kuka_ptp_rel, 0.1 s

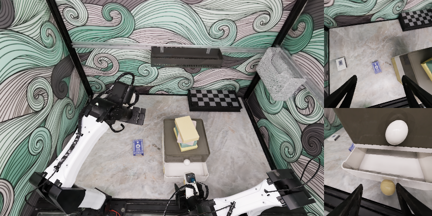R joints 103 82 44 -46 58 88, 86 -50 110, 82 25 -52, 25 -97 -6, 68. L joints -25 80 95 -70 -6 -12, 311 181 305, 58 -16 -80, -20 -98 4, 91. Camera -144 60 877, 66 -1 -75, 2 -100 2

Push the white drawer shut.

R: PTP_REL {A1 -2.18, A2 -1.15, A3 -2.85, A4 6.60, A5 0.92, A6 -5.52}
R: GRIP(68.2)
L: GRIP(92.4)
